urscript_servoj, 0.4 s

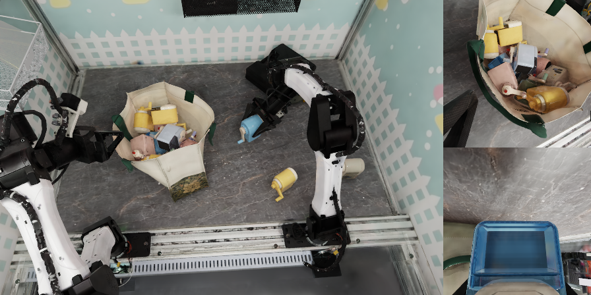R joints 10 124 102 -83 -42 64, 338 -127 108, -30 63 -71, -87 -49 -6, 58. L joints 25 49 69 -72 51 23, 212 263 306, 69 -52 -50, -40 -85 33, 94. Camera -158 1 873, 49 -3 -87, -6 -100 0
servoj([0.1719, 2.1582, 1.7870, -1.4530, -0.7302, 1.1089]) # right
rq_move(98) # right
servoj([0.4349, 0.8628, 1.1982, -1.2517, 0.8978, 0.4050]) # left
rq_move(2) # left

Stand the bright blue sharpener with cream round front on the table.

servoj([0.2391, 2.2243, 1.7925, -1.4225, -0.7291, 1.1748]) # right
rq_move(207) # right
servoj([0.4315, 0.8778, 1.2146, -1.3305, 0.9262, 0.3906]) # left
rq_move(0) # left
